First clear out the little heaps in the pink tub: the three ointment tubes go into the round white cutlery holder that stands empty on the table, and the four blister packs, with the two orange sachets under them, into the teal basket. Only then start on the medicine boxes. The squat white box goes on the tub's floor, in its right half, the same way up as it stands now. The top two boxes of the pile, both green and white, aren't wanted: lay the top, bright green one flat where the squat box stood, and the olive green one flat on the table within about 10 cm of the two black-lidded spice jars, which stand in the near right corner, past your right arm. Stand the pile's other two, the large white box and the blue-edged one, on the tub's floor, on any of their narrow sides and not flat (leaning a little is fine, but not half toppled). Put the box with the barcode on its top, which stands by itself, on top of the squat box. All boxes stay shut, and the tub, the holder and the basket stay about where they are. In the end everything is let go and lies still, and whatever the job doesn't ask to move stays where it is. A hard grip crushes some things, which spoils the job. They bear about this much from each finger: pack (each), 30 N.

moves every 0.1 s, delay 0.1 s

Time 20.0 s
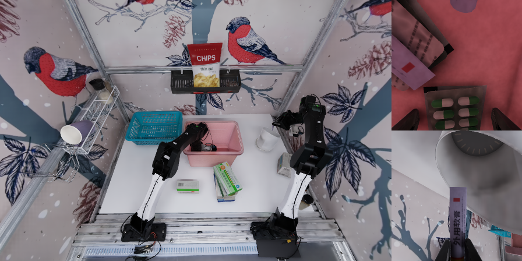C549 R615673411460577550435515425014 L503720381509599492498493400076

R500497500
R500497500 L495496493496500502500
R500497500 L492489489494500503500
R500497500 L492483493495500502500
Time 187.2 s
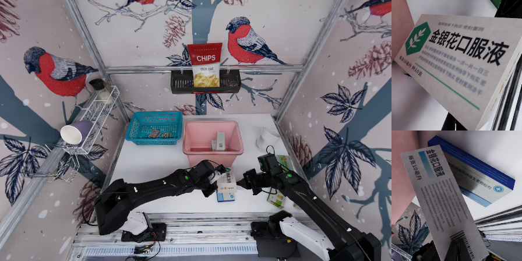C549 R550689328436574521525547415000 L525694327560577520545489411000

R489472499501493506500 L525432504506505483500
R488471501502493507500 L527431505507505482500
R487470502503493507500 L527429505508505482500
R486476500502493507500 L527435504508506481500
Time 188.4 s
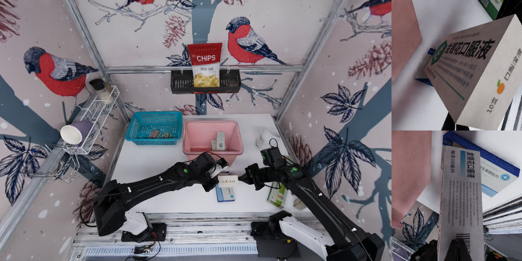C549 R550680329436574521526546415000 L525685329560577520545489411000

R484483497502495507500 L522445499507505482500
R481477497502496507500 L518440497507505483500
R469473500506496508500 L508439496508505483500
R460471505511497508500 L500442496509505483500
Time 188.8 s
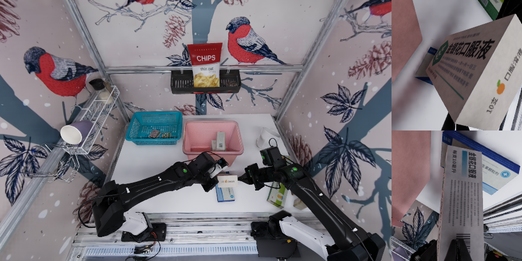C549 R549679329436574521526546415000 L524683329560578520545489411000

R454475506513497509500 L494448497509504483500
R451475508514497510500 L493454496510505482500
R449475510515497511500 L493460494509505483500
R448476511516498512500 L492465492508506484500
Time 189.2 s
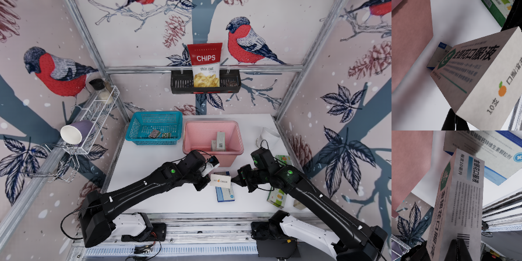C549 R539676326436574521530550419000 L514678329560576525547491412000

R448478512516498512500 L492470491508506485500
R447478514516499513500 L492473490507507486500
R448481515516499513500 L493478489506508487500
R451483516516499514500 L495481489505508487500
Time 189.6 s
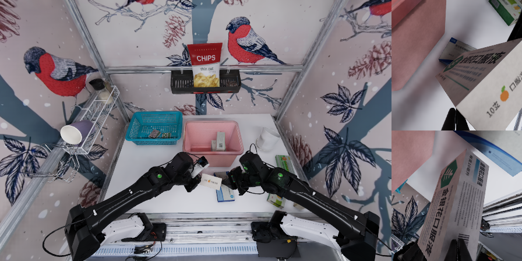C549 R528677324435572522534554423000 L504677330561573532551495414000

R460481516515500514500 L503482488504510488500
R463479516514500514500 L506483487503510488500
R465478516514500514500 L508483488503510489500
R465479515513499514500 L507485488503510489500
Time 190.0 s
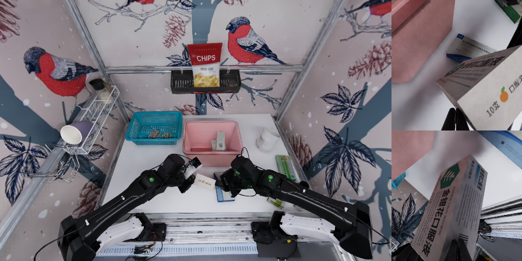C549 R522680323434571524536557426000 L498678330560571535553497415000

R469477515512500514500 L511483488503510489500
R470476514512500514500 L512483488502510489500
R471477513512500514500 L513483488502510489500
R470478512512500514500 L512484488502510489500
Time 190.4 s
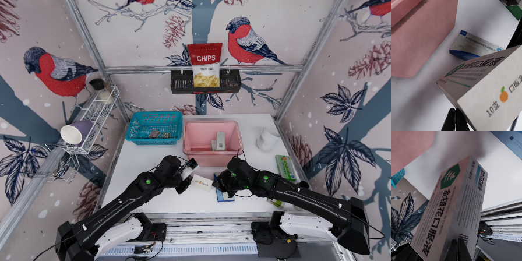C549 R519681324434571524537559428000 L495679330560571536553498416000

R472477512511500514500 L513483488502510489500
R472477512510500513500 L513482489502509489500
R473478511510499513500 L513482489502509489500
R474477511510499513500 L514482489502509489500
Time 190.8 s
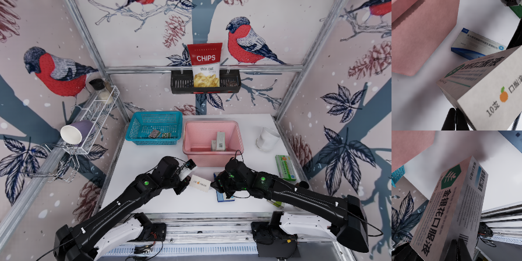C549 R517683323434571525537560429000 L493680330560571537554499416000

R475476511510500513500 L515482489502509489500
R477475511510500513500 L517481489502510489500
R477475511509500513500 L518482490501510489500
R478474512509500513500 L518481490501510489500
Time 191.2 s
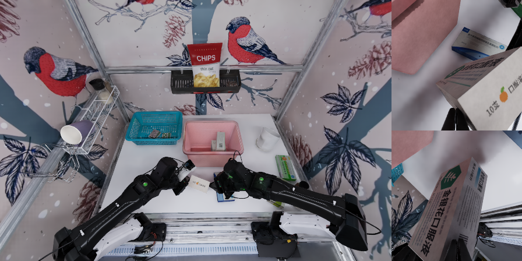C549 R516683323433571524538560429000 L492681329560571538554499416000

R478474512509500513500 L518481490501510489500
R478474512509500513500 L518481490502510490500
R478474512509500513500 L518481490502510490500
R478474512509500513500 L518481490502509490500
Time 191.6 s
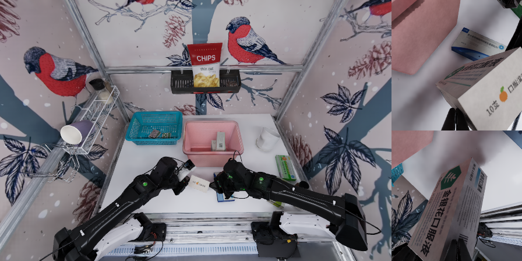C549 R516683323434571524538560429000 L492681329560570537554498416000

R477477514510500514500 L519486492503509489500
R475481516511499515500 L520490494503509488500
R475485518511499515500 L521495494503509488500
R475486520511499516500 L521496494503509488500
R475484519512499516500 L521495494503509488500
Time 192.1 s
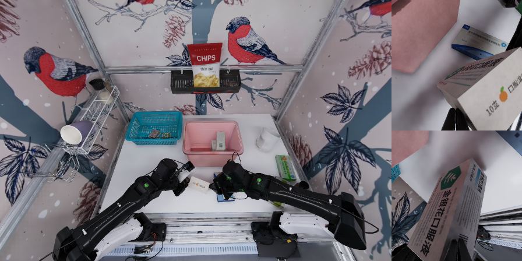C549 R516687323434572523539559429000 L492685329560571537554498416000

R475483520512499516500 L521495494503509488500
R475483521512499515500 L520494494503509489500
R477485522511498514500 L520495494502509490500
R478487524511498513500 L519496494501511491500
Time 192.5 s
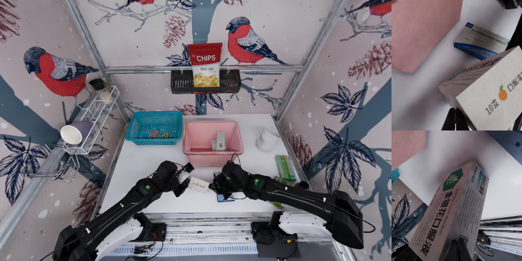C549 R516691325433570524537560429000 L492688331560569540556500417000

R480488527510498511500 L520497494499512492500
R482488528510499509500 L520496495498514492500
R484487528509498508500 L521495495497515492500
R484486527509498507500 L522494495496515492500
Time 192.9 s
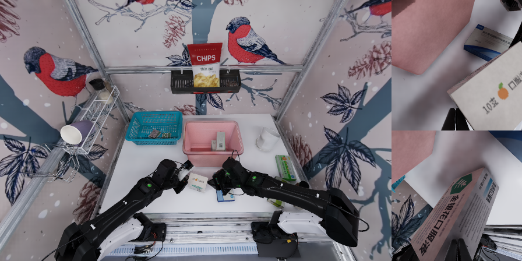C549 R515692331432568526535562430000 L490690336559568544558502419000

R484484525509498507500 L522493494496515493500
R484483519508498507500 L521491490496515493500
R483482516508497508500 L521490489497514492500
R483481515508497508500 L520490489497514492500
